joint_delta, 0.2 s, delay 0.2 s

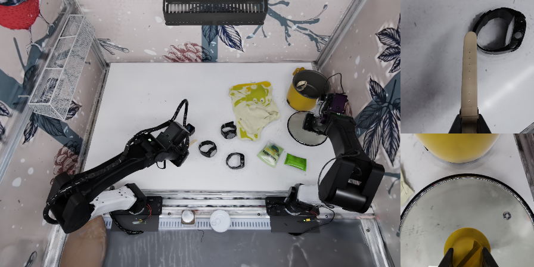R joints -19 77 51 -34 -1 -3, 312 -406 106, 47 -13 -87, -27 -96 0, 28. L joints -45 63 43 -45 -2 -6, 183 129 107, 32 -26 -91, -63 -78 0, 15. Camera -154 45 931, 46 1 -89, 1 -100 -1

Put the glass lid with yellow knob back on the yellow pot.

R500500500500500500493 L506546518520387279493
